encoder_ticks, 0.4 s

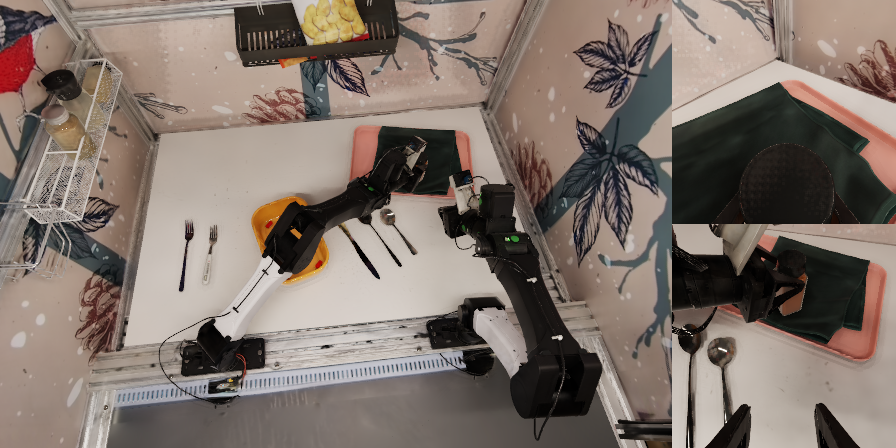R joints -3 45 33 -29 -11 -10, 269 -286 153, 75 16 -65, 21 -98 0, 41. L joints -50 154 126 9 0 -1, 464 -255 88, 60 -72 -34, -76 -64 0, 41. Camera -170 25 945, 47 -3 -88, -10 -99 -2
2019,2556,2421,1718,1924,1930,41,1480,3795,3476,2146,2050,2041,41

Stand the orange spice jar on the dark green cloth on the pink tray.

2019,2556,2421,1718,1924,1930,42,1475,3802,3461,2167,2058,2043,70
